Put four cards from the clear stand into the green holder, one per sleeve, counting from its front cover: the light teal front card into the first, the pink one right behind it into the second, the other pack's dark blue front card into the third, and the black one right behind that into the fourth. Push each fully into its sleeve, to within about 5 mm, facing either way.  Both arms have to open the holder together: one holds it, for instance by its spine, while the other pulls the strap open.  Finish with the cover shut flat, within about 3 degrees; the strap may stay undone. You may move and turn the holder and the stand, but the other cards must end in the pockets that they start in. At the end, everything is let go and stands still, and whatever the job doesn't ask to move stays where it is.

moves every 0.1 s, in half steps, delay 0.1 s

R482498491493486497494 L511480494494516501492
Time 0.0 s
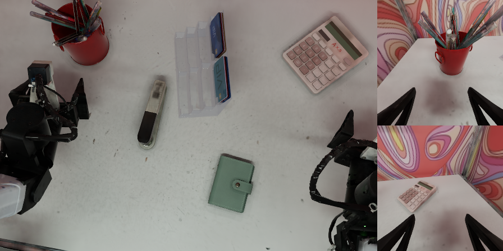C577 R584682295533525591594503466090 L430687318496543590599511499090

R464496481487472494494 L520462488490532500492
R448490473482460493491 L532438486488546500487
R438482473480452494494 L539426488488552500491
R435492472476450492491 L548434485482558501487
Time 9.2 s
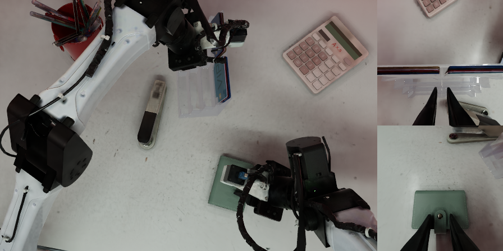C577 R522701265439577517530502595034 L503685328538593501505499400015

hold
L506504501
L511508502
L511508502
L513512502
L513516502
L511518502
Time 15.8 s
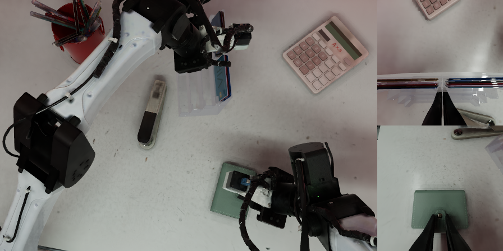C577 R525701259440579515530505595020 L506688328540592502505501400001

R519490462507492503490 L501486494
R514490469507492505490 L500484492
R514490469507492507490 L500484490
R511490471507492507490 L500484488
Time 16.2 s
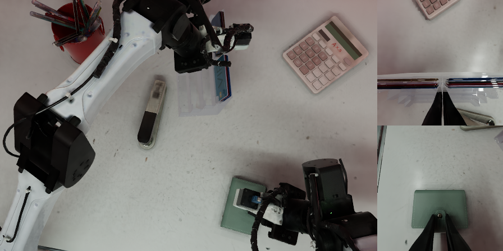C577 R530701252441580514529505596020 L506688328539592502505501400001

R504490479507492507490 L499482486
R501492484508494509490 L501482484
R499494486508494509490 L501482482
R501494485506494509490 L500480480
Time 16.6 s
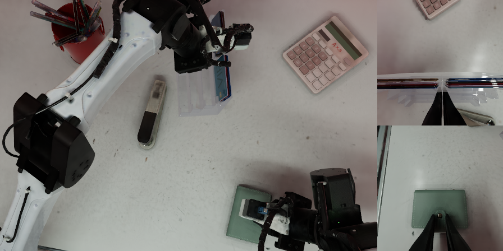C577 R532701249441580513527504596020 L506688328540592503505501400001

R501496485505494507490 L502480477
R499496486505496507490 L501478475
R498496488505496507490 L502478477
R497496493503496507490 L502478477
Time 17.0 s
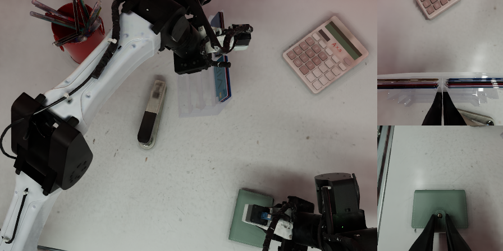C577 R532701247440579513526503596020 L506688328540592503506501400001

R495496497503496507490 L502478479
R493496497503498507490 L502478479
R494496499503498507490 L502478479
R494496499503498507490 L502478479
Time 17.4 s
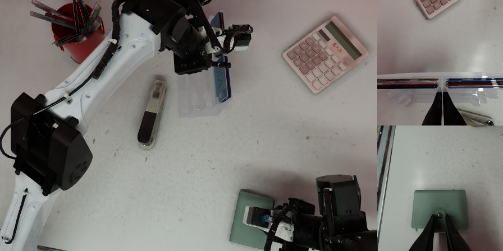C577 R533701247440579513526503597020 L506688328540592503506501400001

R494496499503498506490 L502478479
R494496499 L502478479
R494496499 L502478479
R496496501 L502478479
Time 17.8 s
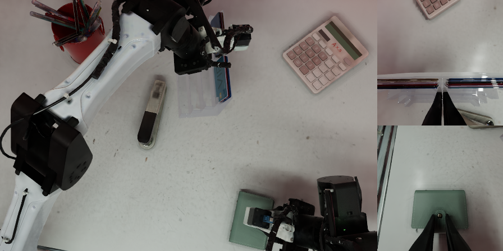C577 R532701247438578513525503597020 L506688328540592503506501400001

R498496502 L502478479
R499496504 L502478479
R499496504 L502478479
R501498504 L502478479
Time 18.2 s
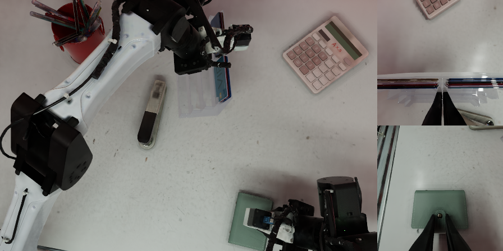C577 R532701246438577514525503597020 L506688328539592503506501400001

R501498504 L502478479
R501498504 L502478479
L502478479
L502478479
L502478479
L502478479
L502478479
L501474475
L503472473
L502468469
L504466469
L504462469
L504460469
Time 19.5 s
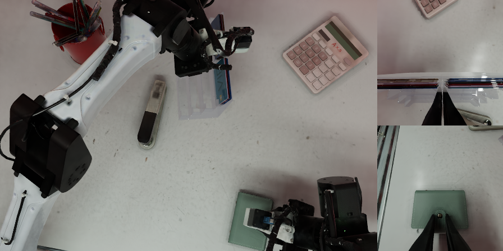C577 R532701246438577514525503597020 L506688326539592503506501400001

L503460471
L503460475
L504460479
L504460479
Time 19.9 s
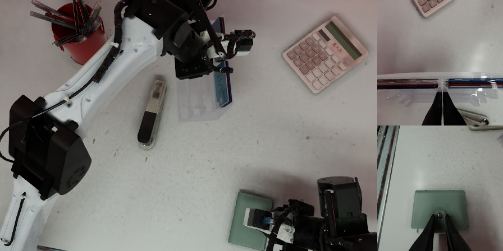C577 R532701246438577514525503597020 L506688325538593503506500400001

L502460479
L502460479
L505460483
L505460493503502493499
L507462503504500491499
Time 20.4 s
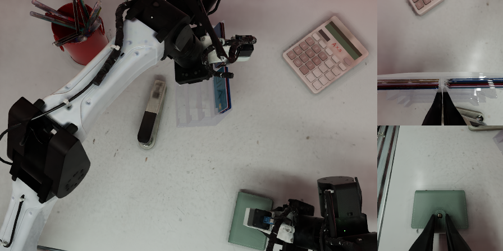C577 R532701247438577514525503597020 L505688322535594500505498400001

L508462511506500491499
L511466516508500488499
L514468518510500488499
L514472518508500488499
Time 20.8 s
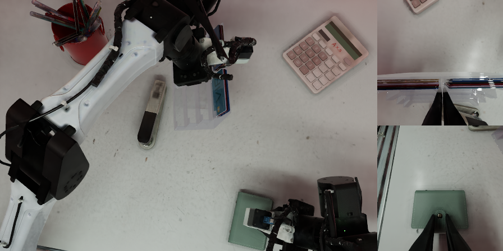C577 R532701247438577514525503597020 L505686320535594499505497400001

L515478515508500490499
L513488514507500493499
L510494510505500495499
L506496509
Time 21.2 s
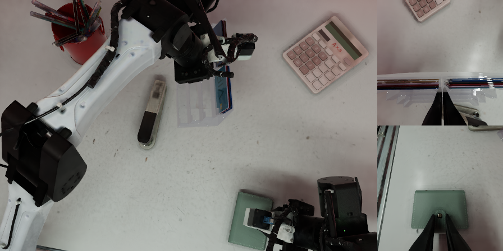C577 R532701247438577514525503597021 L506684321538592501504499400001

L503498506
hold
hold
hold
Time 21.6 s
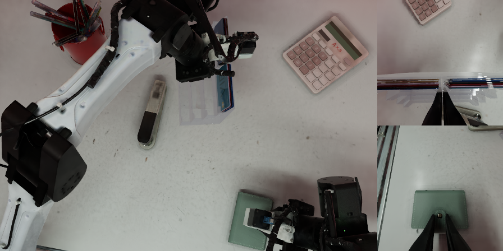C577 R532701247438577514525503597021 L507684322539592502504500400001

hold
L501486485
L503470471500498500499
L500456459
L500454449498496502499
L496464446497492505499
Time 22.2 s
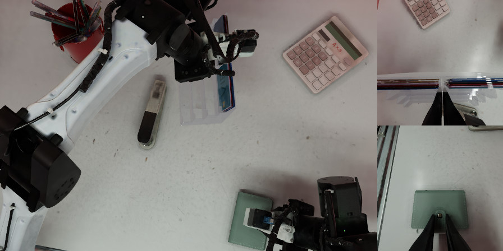C577 R532701247438577514525503597021 L507677320542591504505502400001

L485480444493488507499
L463496448492480510499
L451500457494474509499
L436504463498466509499
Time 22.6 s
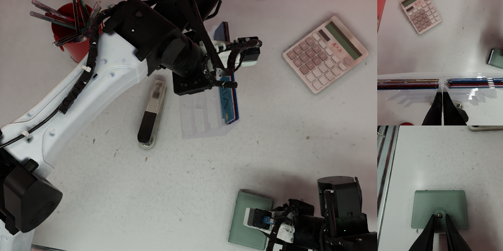C577 R532701247438577514525503597021 L506670311542590504509500400001

L429504469502460508499
L420508475502456508499
L415512480503452507499
L436518494503460507499
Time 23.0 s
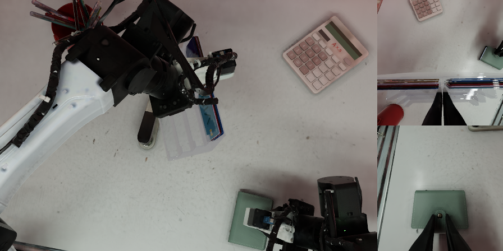C577 R532701247438577514525503597021 L496667302540591509525499403001

L429522500503458507499
L423524503503454507499
L435528502502462508499
L427524504500458508499
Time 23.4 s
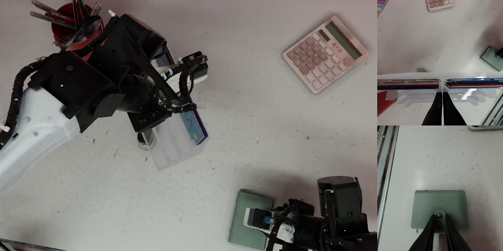C577 R532701247438577514525503597021 L486666298538591517542499409001

L426522508502454508499
L409530505500446510499
L402530507498442511499
L403526515500442510499
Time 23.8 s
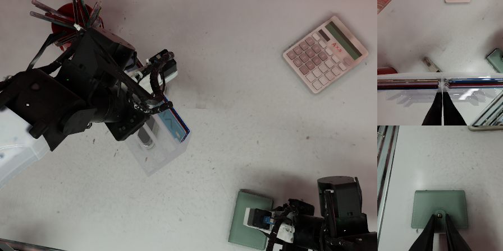C577 R532701247438577514525503597021 L475665297534591524559499420001

L404528519500440510499
L404530519500440510499
L403532517498440511499
L403532517498442511499
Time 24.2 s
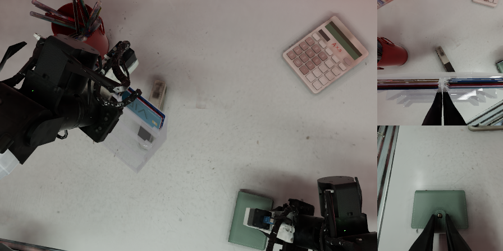C577 R532701247438577514525503597021 L463665298527591532579499438001

L405534516498444511499
L413542515498448511499
L419548516498454511499
L432558517498460511499
